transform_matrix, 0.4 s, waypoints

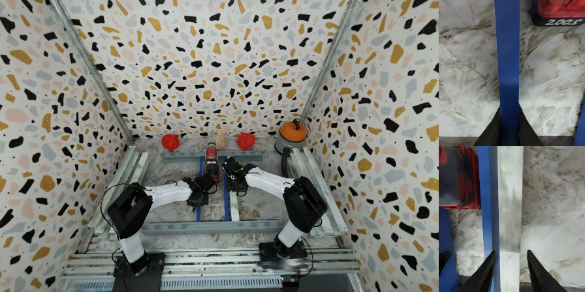R 290 -130 79, 31 7 -95, -5 -100 -8, 50. L 252 52 30, 25 -2 -97, -6 -100 0, 16. Camera -144 -22 891, 67 -5 -74, -9 -100 -1
right matrix: 0.951 -0.050 0.306 0.290 -0.073 -0.995 0.066 -0.130 0.301 -0.085 -0.950 0.079; gripper: 0.050
left matrix: 0.965 -0.064 0.254 0.252 -0.062 -0.998 -0.015 0.052 0.255 -0.001 -0.967 0.030; gripper: 0.016

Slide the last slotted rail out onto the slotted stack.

right matrix: 0.940 -0.057 0.335 0.300 -0.076 -0.996 0.043 -0.128 0.331 -0.065 -0.941 0.083
left matrix: 0.964 -0.073 0.254 0.251 -0.071 -0.997 -0.016 0.054 0.255 -0.002 -0.967 0.028; gripper: 0.000
